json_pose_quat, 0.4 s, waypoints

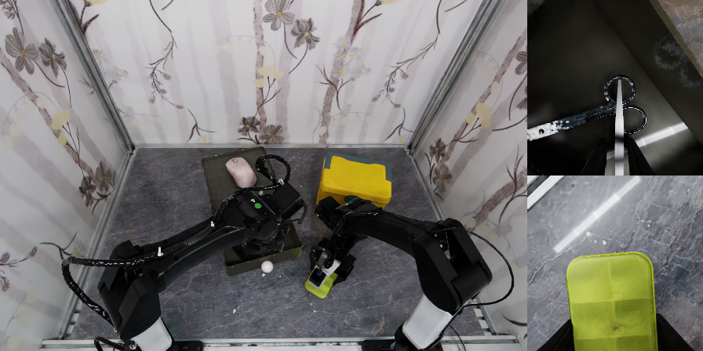R 199 -125 47, -29 23 -93, 64 77 -1, 67. L 253 35 166, 31 -12 -94, -37 -93 0, 17. Camera -119 61 886, 63 -1 -78, -1 -100 1
{"right": {"position": [0.199, -0.125, 0.047], "rotation": [0.178, -0.335, -0.923, -0.059], "gripper": 0.067}, "left": {"position": [0.253, 0.035, 0.166], "rotation": [0.030, 0.968, -0.184, 0.166], "gripper": 0.017}}

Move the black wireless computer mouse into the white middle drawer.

{"right": {"position": [0.199, -0.126, 0.047], "rotation": [0.178, -0.336, -0.923, -0.058], "gripper": 0.051}, "left": {"position": [0.245, 0.046, 0.178], "rotation": [0.011, 0.972, -0.187, 0.142], "gripper": 0.016}}
